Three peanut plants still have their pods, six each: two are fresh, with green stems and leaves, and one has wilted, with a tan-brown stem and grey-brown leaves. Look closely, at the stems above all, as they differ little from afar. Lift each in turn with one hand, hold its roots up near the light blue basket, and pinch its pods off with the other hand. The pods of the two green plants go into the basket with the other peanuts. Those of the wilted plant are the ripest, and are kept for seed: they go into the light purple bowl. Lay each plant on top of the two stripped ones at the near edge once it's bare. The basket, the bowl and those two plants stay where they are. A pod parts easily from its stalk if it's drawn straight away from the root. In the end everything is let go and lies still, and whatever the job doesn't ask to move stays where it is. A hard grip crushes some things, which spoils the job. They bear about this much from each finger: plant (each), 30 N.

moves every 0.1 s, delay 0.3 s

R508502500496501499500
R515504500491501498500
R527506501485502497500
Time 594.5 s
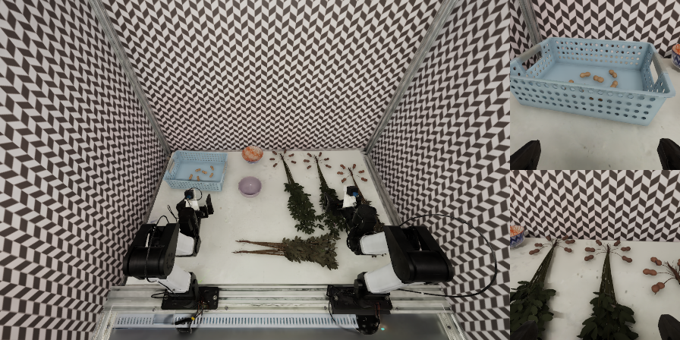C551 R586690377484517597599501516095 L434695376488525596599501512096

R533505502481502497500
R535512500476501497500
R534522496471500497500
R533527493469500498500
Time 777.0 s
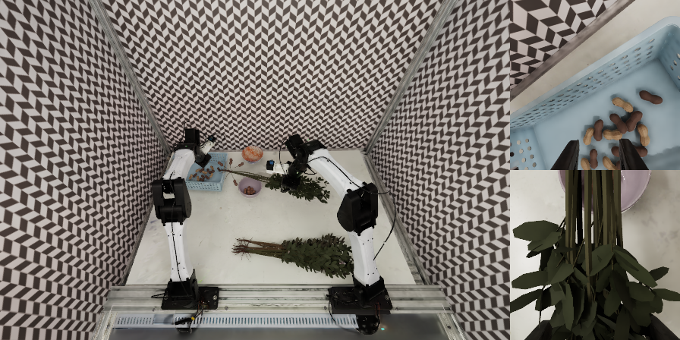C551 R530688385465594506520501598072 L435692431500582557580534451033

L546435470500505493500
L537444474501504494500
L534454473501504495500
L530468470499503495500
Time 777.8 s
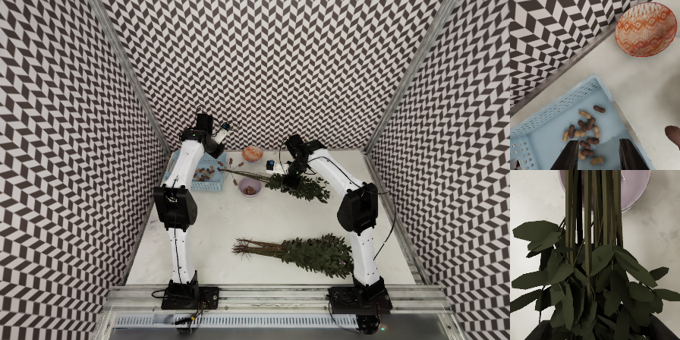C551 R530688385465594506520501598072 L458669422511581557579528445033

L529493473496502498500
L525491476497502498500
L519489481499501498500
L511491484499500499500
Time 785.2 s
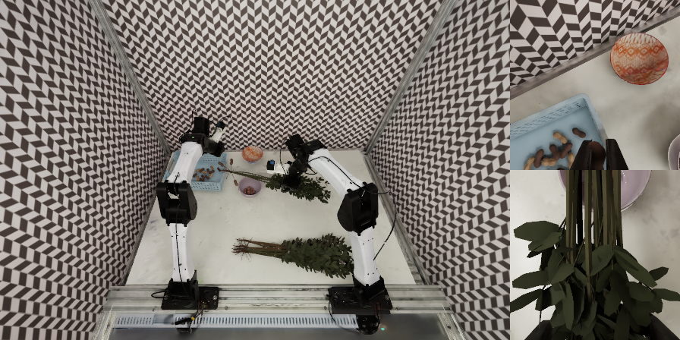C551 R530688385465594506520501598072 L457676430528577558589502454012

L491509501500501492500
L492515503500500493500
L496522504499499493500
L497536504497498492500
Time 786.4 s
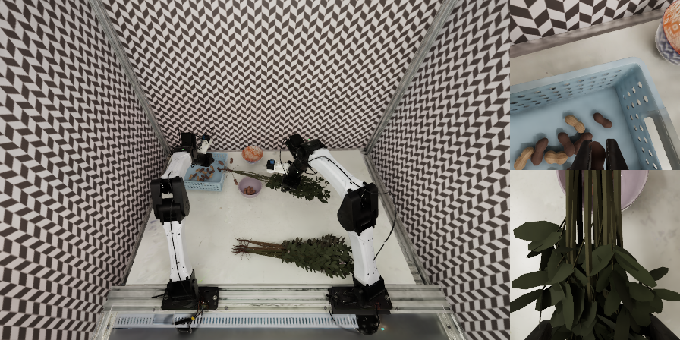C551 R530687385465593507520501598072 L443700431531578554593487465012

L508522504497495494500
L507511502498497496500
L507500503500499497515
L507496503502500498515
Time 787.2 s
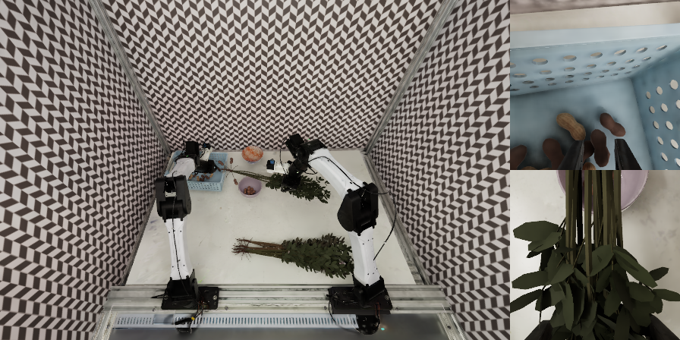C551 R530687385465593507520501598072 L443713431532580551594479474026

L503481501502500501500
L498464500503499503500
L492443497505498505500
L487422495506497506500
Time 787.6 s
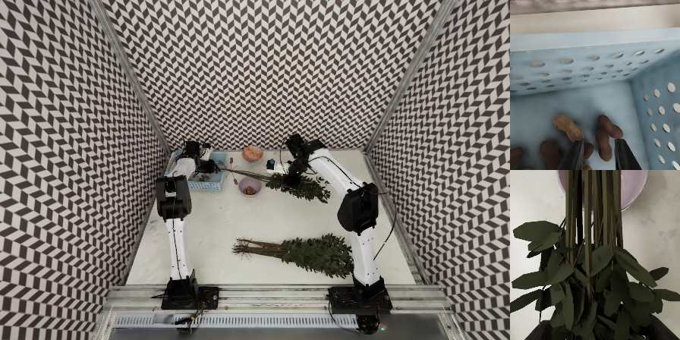C551 R530687385465593507520501598072 L444712431532580551594478475026

L488426496507497506508
L491420494508496507508
L495424487505495508500
L506426480503493509500
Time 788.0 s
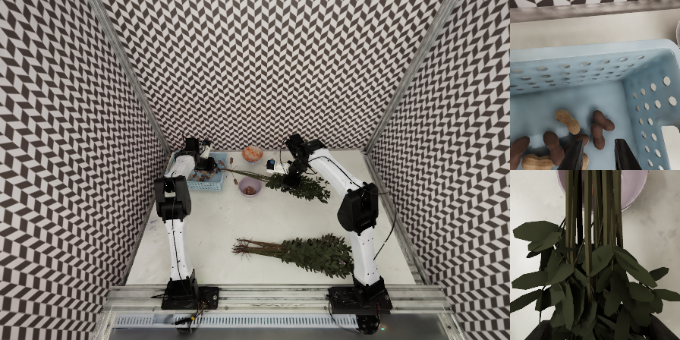C551 R530687385465593507520501598072 L444704431530580552595480475028

L517423476503492509500
L526434471503492509500
L527446470503491508500
L524460470502490508500
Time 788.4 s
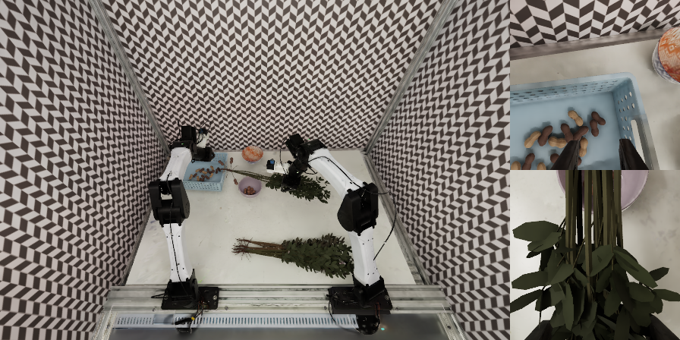C551 R530687385465593507520501598072 L444685429523579557597487478033

L521478469499489508500
L520489470499489508500
L517493471499489508500
L510491476500490507500
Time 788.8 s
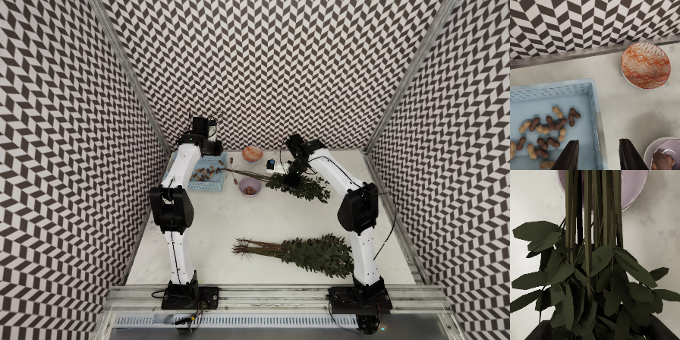C551 R530687385465593507520501598072 L458670422517577561598494481033

L503489482502490506500
L498491484503491506500
L496494485503492505500
L497492488504493504500
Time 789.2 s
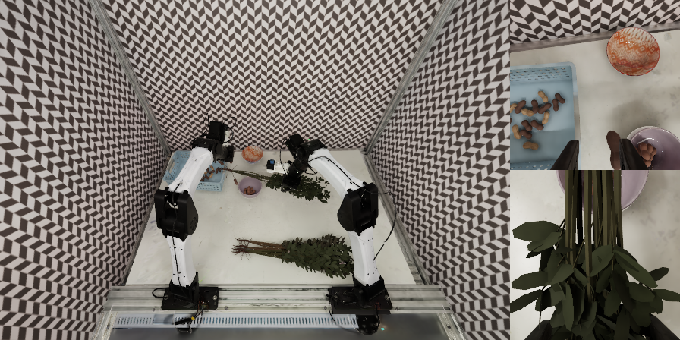C551 R530687385465593507520501598072 L468671415509580559599499485033

L497488492505494504500
L497485494505495503500
L497485494506495503500
L497486493505495503500
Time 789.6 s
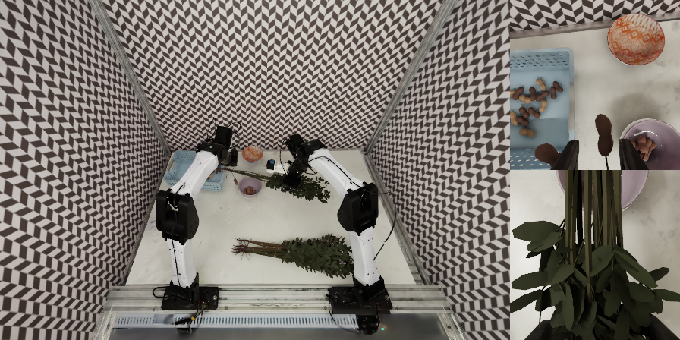C551 R530687385465593507520501598072 L470675411504582557599503490033

L497487492505496503500
L496485495505496503500
L493484496505496502500
L492482498505497502500
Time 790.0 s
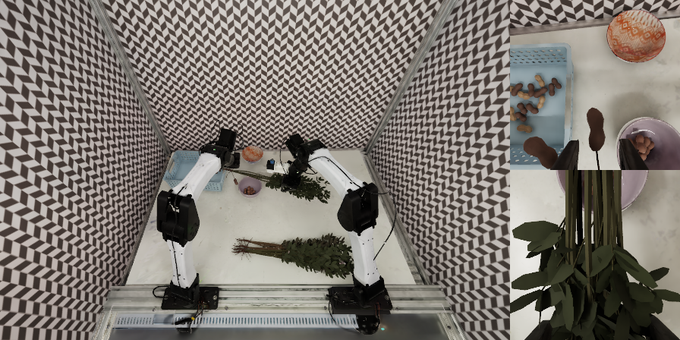C551 R530687385465593507520501598072 L472676409501582558600504492033

L491483498505497502500
L491483497504497502500
L491483497504497502500
L493484498504498501500
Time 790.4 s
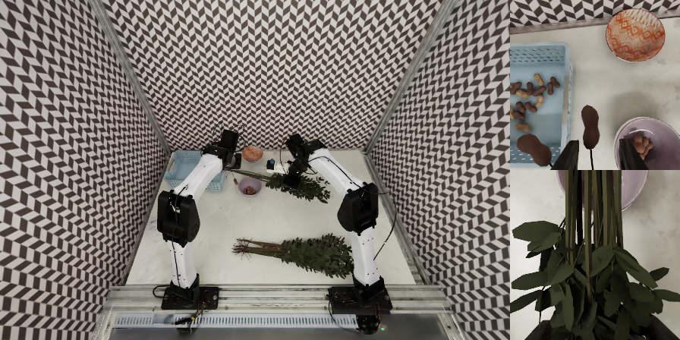C551 R530687385465593507520501598072 L473676409500581558600505493033

L495491498
L497499499
L498504500
L499505501
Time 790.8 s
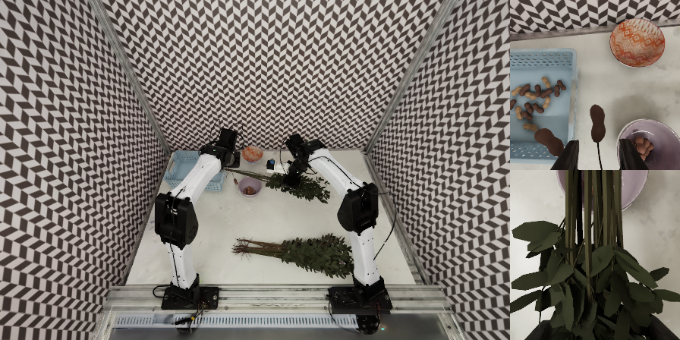C551 R530687385465593507520501598072 L471672408499579561600506495033

L499504501
L500504501
L500504501
L501503501
L501503501
L501503501
L501503501
L501512509
L502521517
L502526521
L501527521
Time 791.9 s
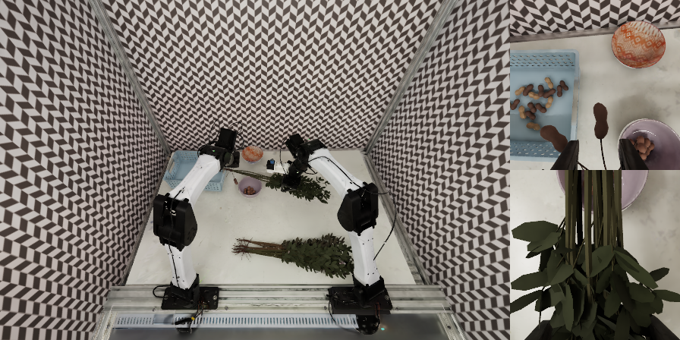C551 R530687385465593507520501598072 L471671408498578562600506495033

L500513515500501500495
L501501510502501499495
L502494507
L503494506
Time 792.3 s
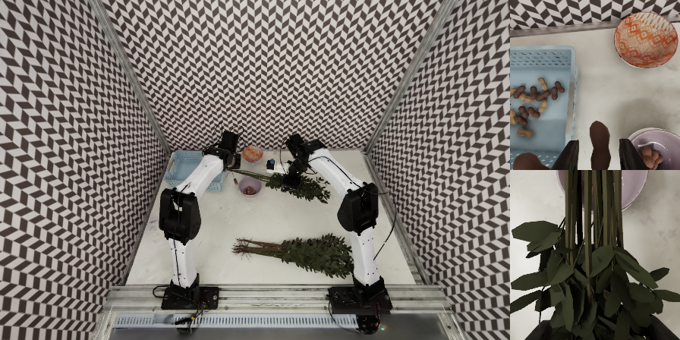C551 R530687385465593507520501598072 L471680412497580560600507496033

L502495505
L502495504
L502495504501501499495
L501496503501501500495
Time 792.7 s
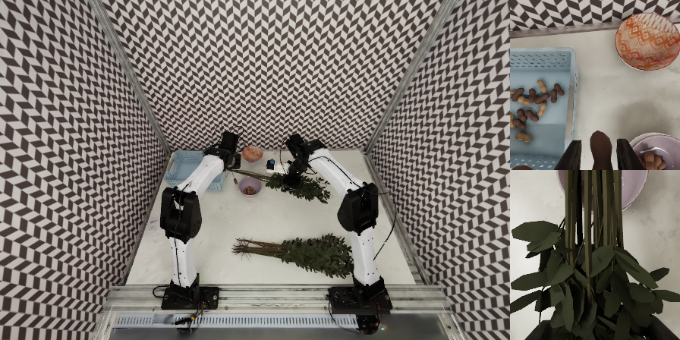C551 R530687385465593507520501598072 L471681413497580560600507496029

L501499502500500500492
L500503500499500500492
L500503500499500500492
L500502499499500500492
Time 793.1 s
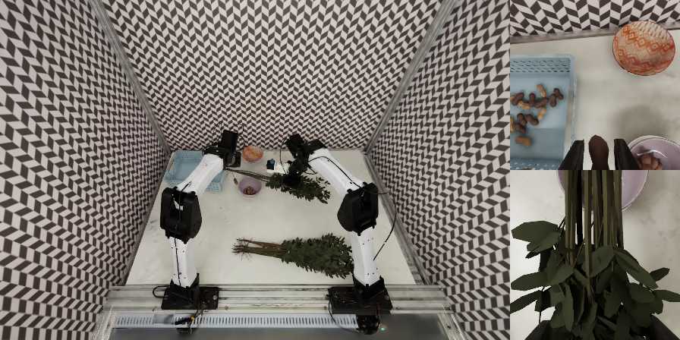C551 R530687385465593507520501598072 L471679414498579562600506495024

L499501499499500500493
L498501499
L498501499
L498501499
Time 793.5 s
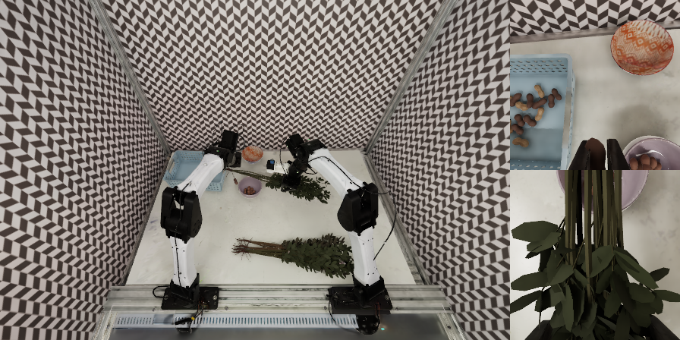C551 R530687385465593507520501598072 L472679415499579562600506494013

L498501499
L498500504
L498500509
L498499515
L498500518
R501501497 L498500520
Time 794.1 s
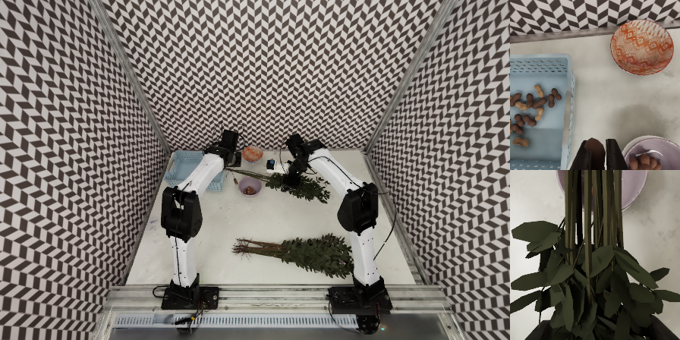C551 R530687385465593507521500598072 L472679415499579561600506494012

R501501496 L496499522
R500501497 L482489522502496498500
R499500498 L470479522502493496500
L459480516502492494500
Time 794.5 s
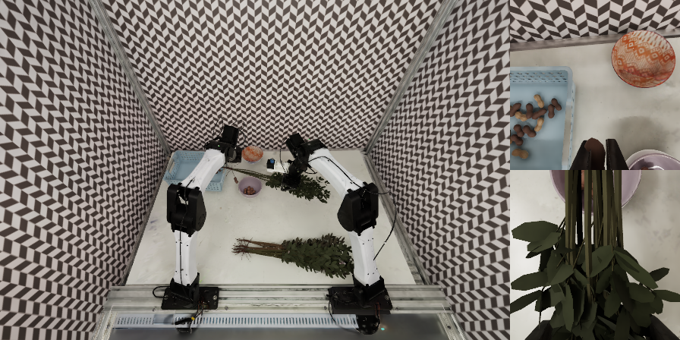C551 R530687386466594508521500598072 L471679422498579561600506495012

L456487509501492493500
L459499500499493493500
L478502497498496494500
L481506496498496494500
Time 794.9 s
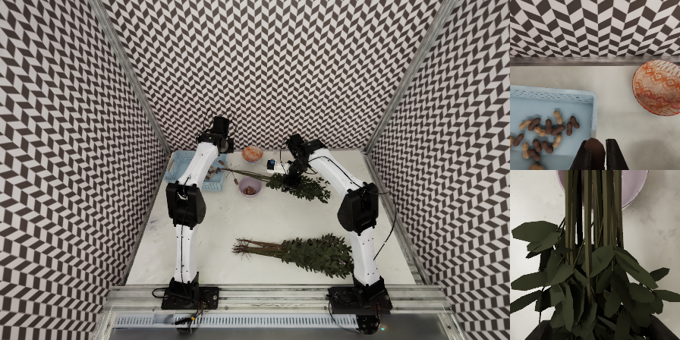C551 R530687385465594507520501598072 L460673430495576565600503503012

L478510497499496493500
L471515497499495492500
L477509498500495493500
L476506501502494493500
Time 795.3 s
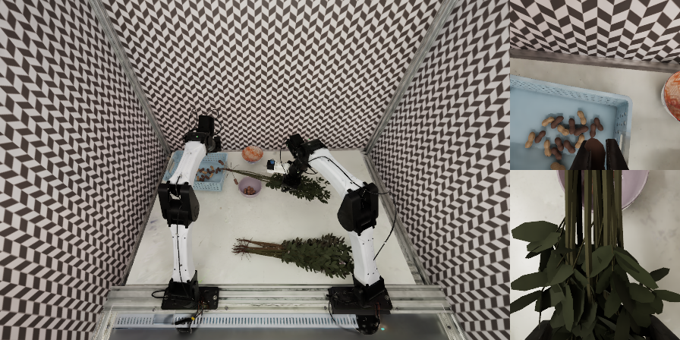C551 R530687385465594506520501598072 L447674430493578563599500511012

L480507503504495493500
L480517503503494493500
L487513501502496494500
L483512503503495494500
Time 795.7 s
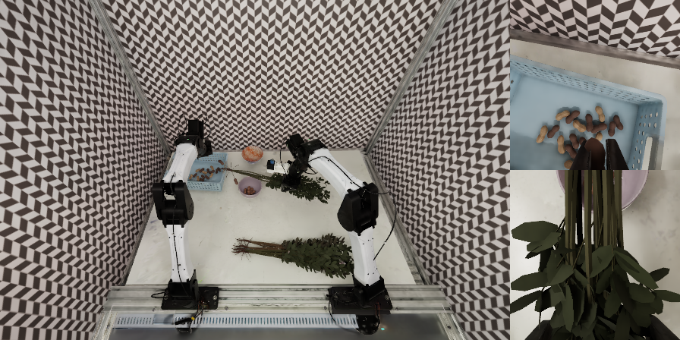C551 R530687385465594507520501598072 L436681429492580559598496519012

L482517505503494494500
L480529504502493493500
L486526503501495494500
L486531504500494494500
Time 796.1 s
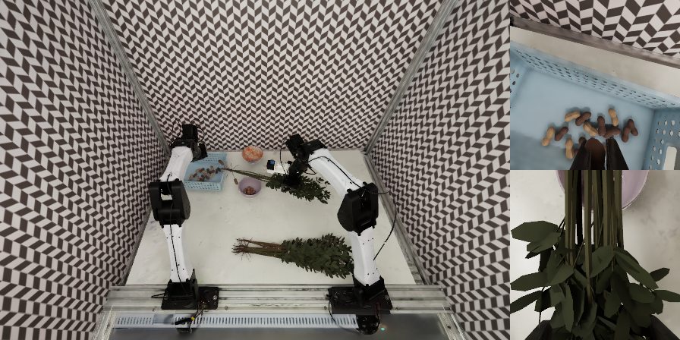C551 R530687385465594506520501598072 L429686429491581558597493525012

L487535504500494493500
L485540504500493493500
L489534502500495494500
L490536502500493494500
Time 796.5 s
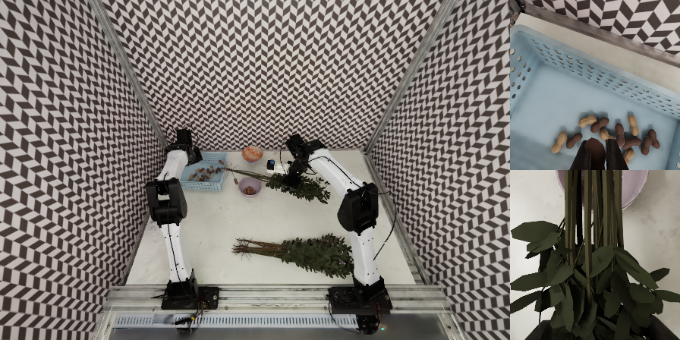C551 R530687385465594506520501598072 L421694429490582557594489532012

L494537503501493493500
L496535504501493493500
L499528502501495494500
L502516501501497496500
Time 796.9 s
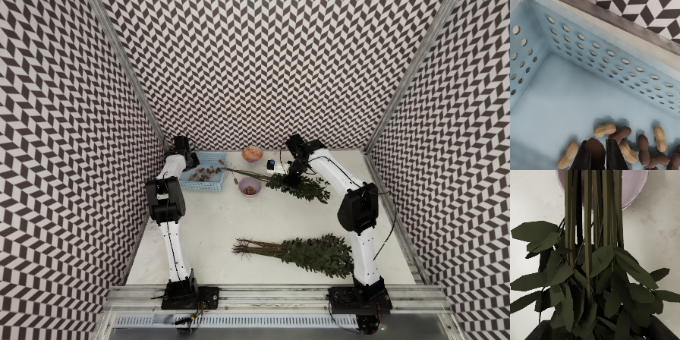C551 R530687385465594506520501598072 L415704429489583555591486539012

L504506501502499497515
L505502502502500498515
L506503501501500498510
L506503500
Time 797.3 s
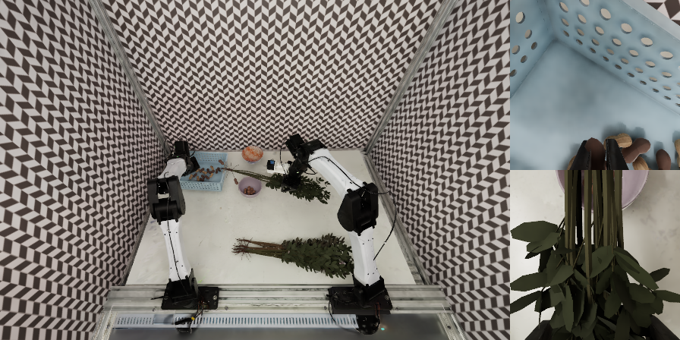C551 R530687385465594506520501598072 L414712429489584553589484543015

L505504500
L504503499
L508485497501501494500
L512467496502502489500
